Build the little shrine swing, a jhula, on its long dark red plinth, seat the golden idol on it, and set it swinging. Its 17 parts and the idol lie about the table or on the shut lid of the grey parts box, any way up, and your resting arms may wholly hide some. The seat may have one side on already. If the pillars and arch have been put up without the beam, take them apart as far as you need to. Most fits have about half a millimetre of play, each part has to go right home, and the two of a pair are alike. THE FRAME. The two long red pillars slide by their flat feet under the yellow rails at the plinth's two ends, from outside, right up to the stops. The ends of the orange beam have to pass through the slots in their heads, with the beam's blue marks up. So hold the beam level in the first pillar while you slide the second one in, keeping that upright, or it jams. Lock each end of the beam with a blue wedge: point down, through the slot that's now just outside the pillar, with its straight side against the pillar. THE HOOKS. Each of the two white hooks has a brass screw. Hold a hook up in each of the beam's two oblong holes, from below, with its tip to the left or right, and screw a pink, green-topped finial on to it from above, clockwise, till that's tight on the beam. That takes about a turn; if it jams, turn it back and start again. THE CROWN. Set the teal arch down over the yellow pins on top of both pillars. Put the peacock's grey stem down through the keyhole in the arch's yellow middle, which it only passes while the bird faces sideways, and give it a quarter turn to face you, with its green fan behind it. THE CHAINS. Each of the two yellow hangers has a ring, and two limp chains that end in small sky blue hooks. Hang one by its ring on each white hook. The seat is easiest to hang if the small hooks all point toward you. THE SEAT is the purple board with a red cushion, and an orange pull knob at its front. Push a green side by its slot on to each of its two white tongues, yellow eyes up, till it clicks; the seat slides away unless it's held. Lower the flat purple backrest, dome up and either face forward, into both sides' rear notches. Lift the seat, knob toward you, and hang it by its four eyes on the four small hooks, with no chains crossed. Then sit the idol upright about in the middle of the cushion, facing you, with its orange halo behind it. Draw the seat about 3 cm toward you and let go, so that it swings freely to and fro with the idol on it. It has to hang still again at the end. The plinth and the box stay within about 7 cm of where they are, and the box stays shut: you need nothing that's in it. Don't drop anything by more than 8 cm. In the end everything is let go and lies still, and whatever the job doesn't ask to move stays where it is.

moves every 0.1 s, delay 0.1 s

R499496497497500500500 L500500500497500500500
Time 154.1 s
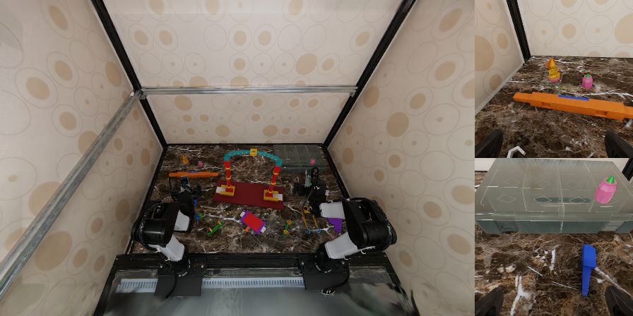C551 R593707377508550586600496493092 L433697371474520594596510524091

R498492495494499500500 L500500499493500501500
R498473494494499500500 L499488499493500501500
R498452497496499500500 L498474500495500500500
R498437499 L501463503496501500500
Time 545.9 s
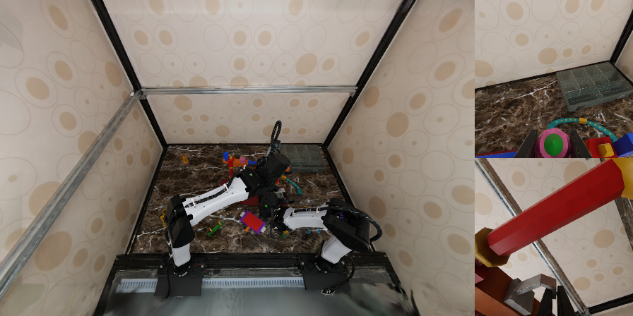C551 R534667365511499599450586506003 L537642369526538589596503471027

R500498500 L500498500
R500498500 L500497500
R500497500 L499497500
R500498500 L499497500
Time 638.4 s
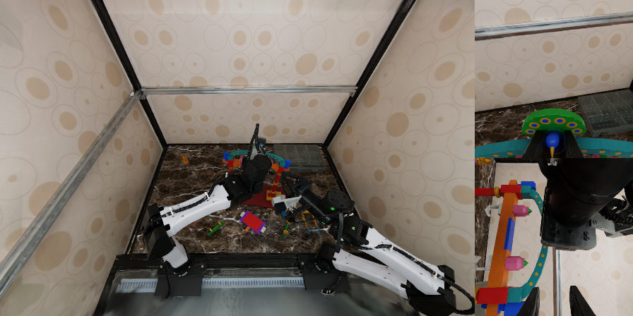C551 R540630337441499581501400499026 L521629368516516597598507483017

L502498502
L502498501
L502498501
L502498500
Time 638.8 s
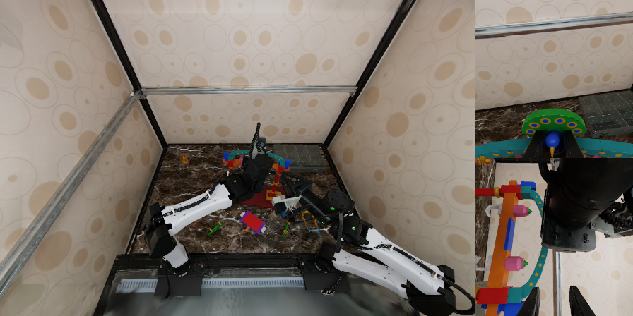C551 R540630337441499581501400499026 L521629368515517597599506484017

L502498500
L502498500
L502498500
L502498500
L502498500
L501498500
L501498500
L502498500
L502498500
L502498500
L501498500
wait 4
R504526507494503493500 L500498500501501499514
R508552513488507485500 L500498500501501499513
R517575516482511476521 L499499500501500499509
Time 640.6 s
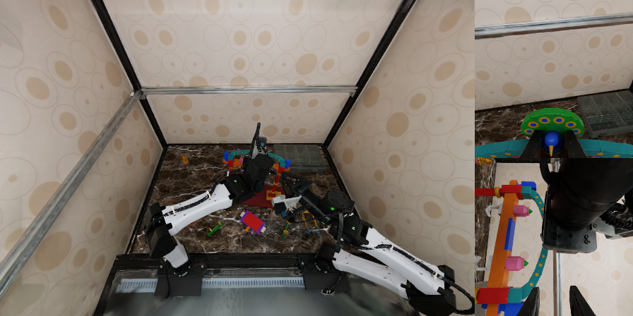C551 R541632337442501581499400501026 L522629368517516597598505482029

R526592518478515469521 L497500500
R535597513476517465528 L493503497500498502500
R543596508475517464518 L489506495499498503500
R551591500475517462526 L488506490499497503500
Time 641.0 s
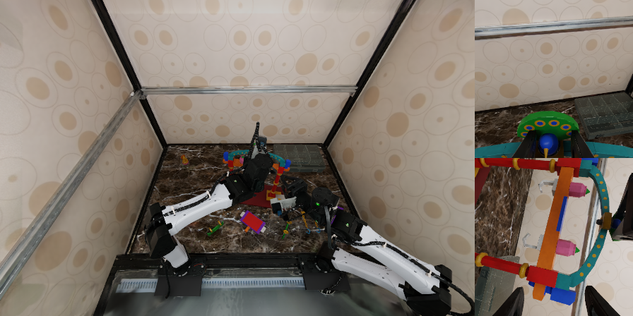C551 R548654343458532585475406523063 L523629368517516597598505482029

R557588495475516461518 L486503486499497503500
R561583486474515460513 L484494476500496501500
R564579480473513459505 L483488466500497500500
R560560482476511466500 L488490466
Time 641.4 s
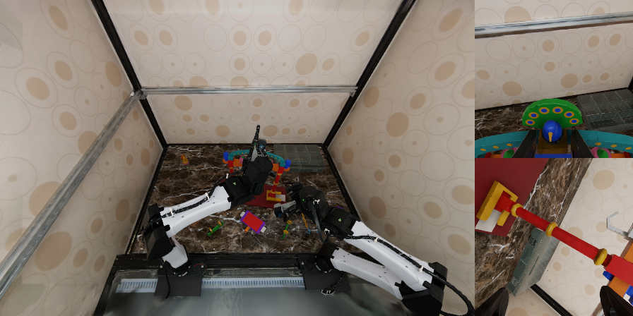C551 R562675342487559579453426548084 L522628363517516597598506482029

R556543486478510472500 L492494473500499500500
R546523504484509486500 L492502485499498502500
R537507519489507498500 L492507493499497503500
R538492530495506506500 L491507495499497503500
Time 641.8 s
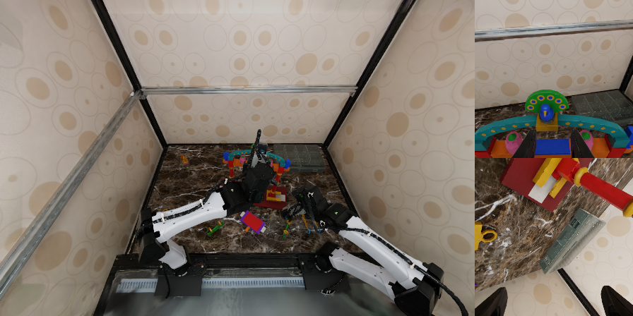C551 R580682345509572569456441568084 L522625357518515597598504481029

R538484534499504509500 L491506496499497502500
R545482532502504508500 L492504496499497502500
R550481530504504507500 L492503496499498501500
R549491521501506506500 L493503496
